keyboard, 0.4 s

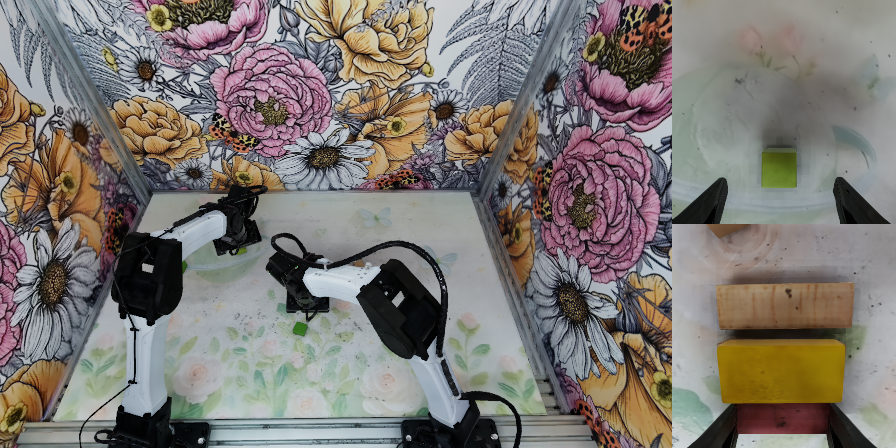R -66 864 452, 0 96 28, 100 0 1, 59. L -281 837 637, -16 90 40, 91 -2 41, 78. Camera 884, 0 76 65, 100 0 0

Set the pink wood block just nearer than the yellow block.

R> x42 L> f1
